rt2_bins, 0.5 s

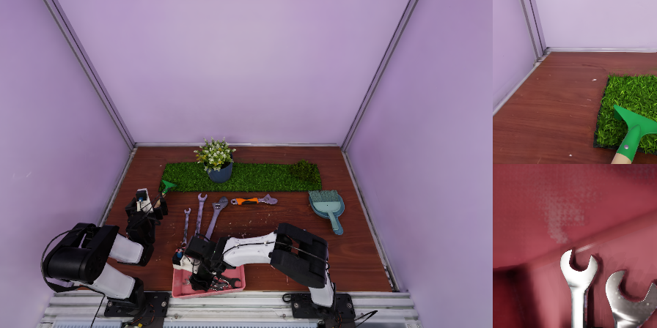R 60 115 26, -24 45 -86, 90 -23 -37, 18. L 344 335 115, 95 28 -14, 27 -96 -12, 93. Camera -132 -65 886, 65 1 -76, 1 -100 -1

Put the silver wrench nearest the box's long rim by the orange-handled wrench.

0 128 128 128 128 128 128 209 128 128 128 128 128 128 0
